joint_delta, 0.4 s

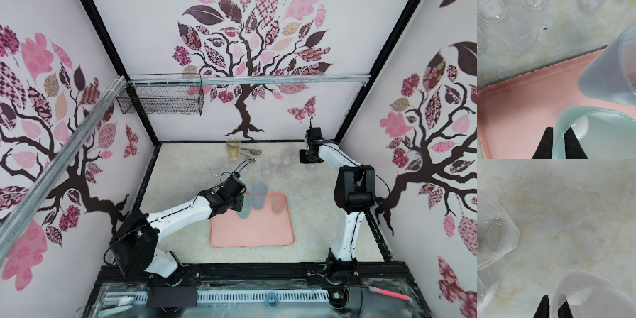R joints 3 119 96 -40 7 3, 509 -305 109, 46 -11 -88, -7 -99 8, 9. L joints -48 84 53 -26 -11 -27, 275 65 126, 52 -26 -82, -31 -95 10, 11. Camera -138 47 896, 64 0 -77, -1 -100 -1

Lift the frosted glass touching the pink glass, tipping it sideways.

R500476501489504504494 L499520495501494497495
